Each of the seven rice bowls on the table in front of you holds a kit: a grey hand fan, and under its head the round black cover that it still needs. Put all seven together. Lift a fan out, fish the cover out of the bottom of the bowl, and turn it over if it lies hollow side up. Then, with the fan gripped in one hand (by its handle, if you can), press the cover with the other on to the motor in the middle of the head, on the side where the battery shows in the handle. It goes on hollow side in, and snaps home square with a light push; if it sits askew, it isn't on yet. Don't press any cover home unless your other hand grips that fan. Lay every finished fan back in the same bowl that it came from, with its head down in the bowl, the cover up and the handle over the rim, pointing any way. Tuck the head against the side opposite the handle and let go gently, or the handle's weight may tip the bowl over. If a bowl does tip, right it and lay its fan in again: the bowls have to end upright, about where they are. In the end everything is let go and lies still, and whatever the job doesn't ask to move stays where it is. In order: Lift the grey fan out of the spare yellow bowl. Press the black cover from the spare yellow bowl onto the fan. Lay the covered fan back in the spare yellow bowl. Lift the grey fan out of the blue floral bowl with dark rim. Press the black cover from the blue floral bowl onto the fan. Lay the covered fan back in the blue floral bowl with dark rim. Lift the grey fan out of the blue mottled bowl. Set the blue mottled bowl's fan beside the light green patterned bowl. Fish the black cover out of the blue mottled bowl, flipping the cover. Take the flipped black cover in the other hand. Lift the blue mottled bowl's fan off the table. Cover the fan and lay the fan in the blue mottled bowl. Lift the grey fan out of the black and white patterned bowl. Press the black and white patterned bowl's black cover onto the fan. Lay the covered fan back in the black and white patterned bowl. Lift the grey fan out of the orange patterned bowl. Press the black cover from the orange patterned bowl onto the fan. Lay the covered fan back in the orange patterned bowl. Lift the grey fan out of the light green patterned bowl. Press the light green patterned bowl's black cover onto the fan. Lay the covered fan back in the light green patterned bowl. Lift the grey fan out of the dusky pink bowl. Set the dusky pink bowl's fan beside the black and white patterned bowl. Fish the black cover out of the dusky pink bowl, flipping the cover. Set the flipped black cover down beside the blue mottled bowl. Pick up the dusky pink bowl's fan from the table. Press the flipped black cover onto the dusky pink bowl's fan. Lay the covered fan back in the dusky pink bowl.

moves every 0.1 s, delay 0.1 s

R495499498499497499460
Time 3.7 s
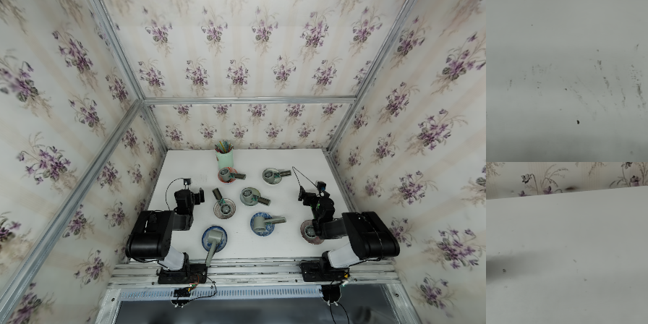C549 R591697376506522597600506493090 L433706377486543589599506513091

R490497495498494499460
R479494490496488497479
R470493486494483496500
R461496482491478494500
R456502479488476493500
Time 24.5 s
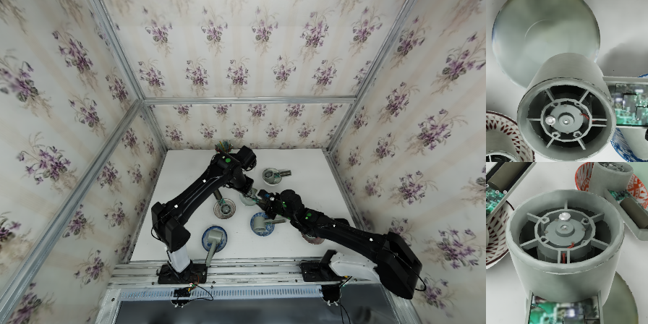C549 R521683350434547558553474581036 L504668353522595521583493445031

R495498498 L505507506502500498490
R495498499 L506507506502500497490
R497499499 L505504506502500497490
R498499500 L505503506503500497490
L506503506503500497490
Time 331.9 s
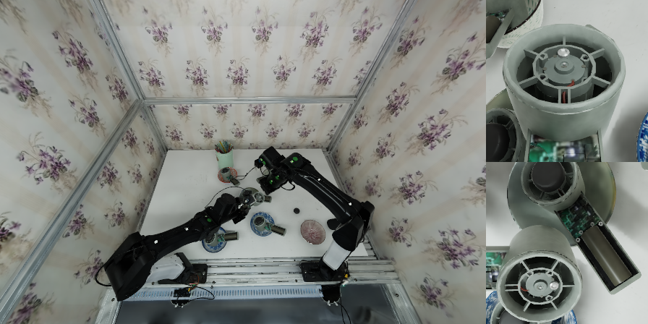C549 R527669355478595522582505556000 L508689347562553558550530419036

R489502501501498504500 L503475509507498496490
R489503501501498504500 L503475509507498496490
R489501502502498504500 L504477508506499496490
R489498501502498504500 L503482505505499496490
R489498501502498504500 L501488503503500497490
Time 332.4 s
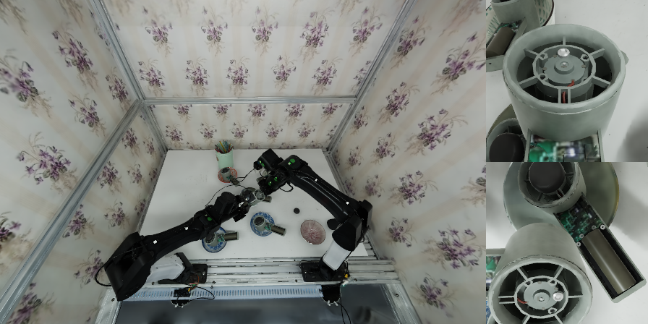C549 R527673355479595522582506556000 L508685348562551560551532420036

R489499501502498504500 L500491501503500498490
R490500501501499504500 L501493501
R491497500501499504500 L501495501
R491495500501499504500 L501498501
R492494500501499504500
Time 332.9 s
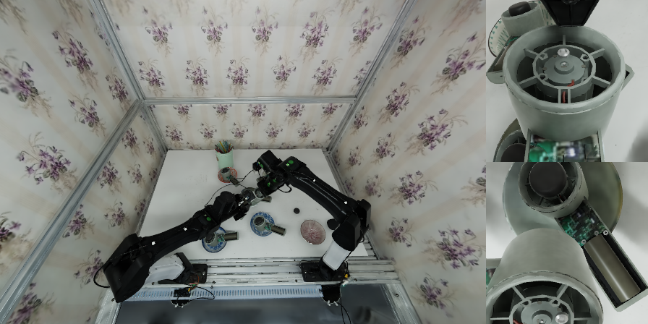C549 R526675356478595522582506557000 L509683349563548562552534421036

R492494499501498503500
R492494499501498503500
R492494499501499503500
R493494500501499503500
R495494500501499503500
R497495501
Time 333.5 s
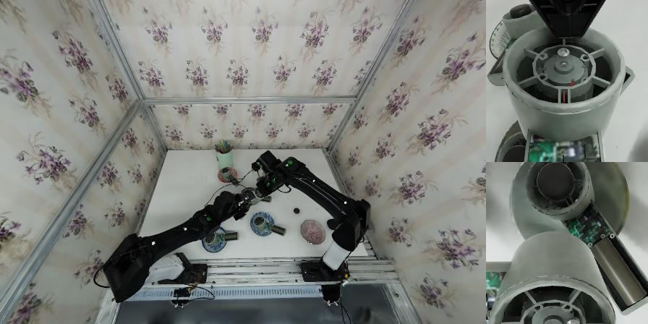C549 R525675355477595522581506558000 L509682349563547562552534421036

R498495501
R499495501
R499495501
R500496501
R500498501
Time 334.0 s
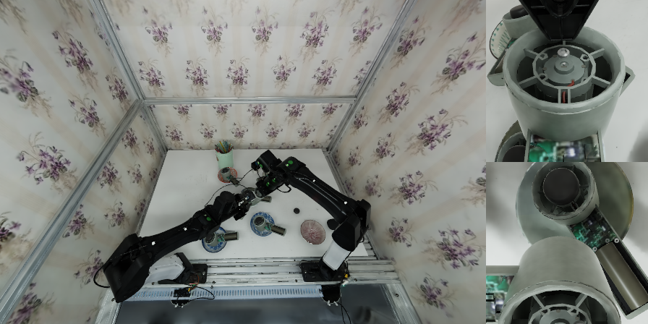C549 R524674356475594523581508558000 L509682349563547562552534421036

hold
hold
R504491498
R508483496
R522491494499501498500
R535504492498501496500
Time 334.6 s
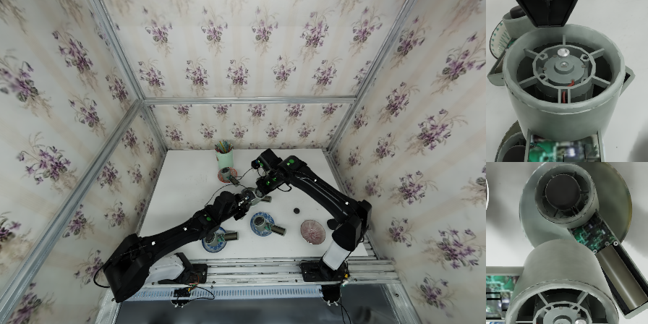C549 R523671356474594524581508558000 L509682349563547562552534421036

R543513490497501495500
R546520490496500495500
R543521492497499495500
R542523493498499495500
R529517495499498497500
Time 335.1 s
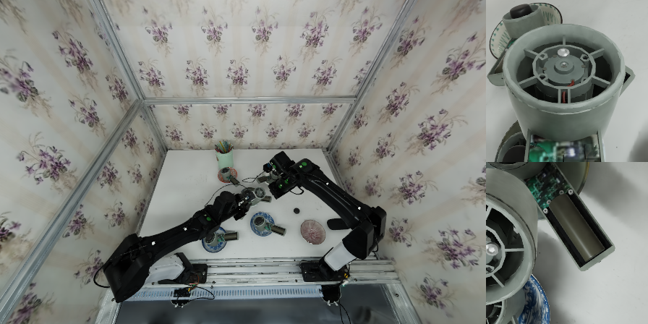C549 R537675353479596521583506556000 L509682349563547562552534421036

R529517496499498497500
R532518496499498497500
R539523493498499497500
R531517494499499497500
R530516494499498497500
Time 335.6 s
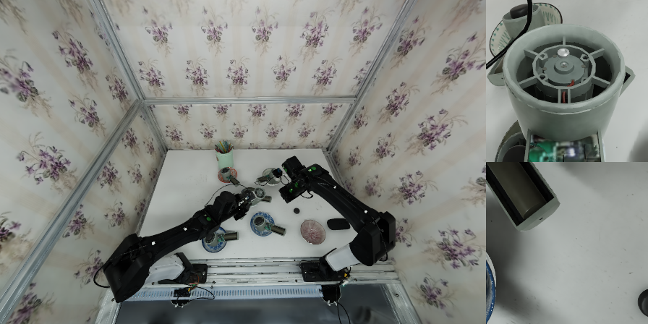C549 R552684352484597518584504555000 L509682349563547562552534421036

R531518495499497497500
R539524493498498496500
R530518493498499497500
R528518493498498497540
R530519493499497497540
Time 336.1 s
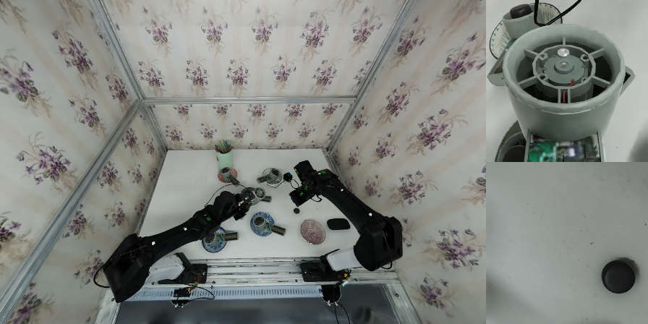C549 R564690351487598517584502554007 L509682349563547562552534421036

R532521492498498497532
R529522493498498497508
R521520496499497497500
R517520496499497498500
R512515496
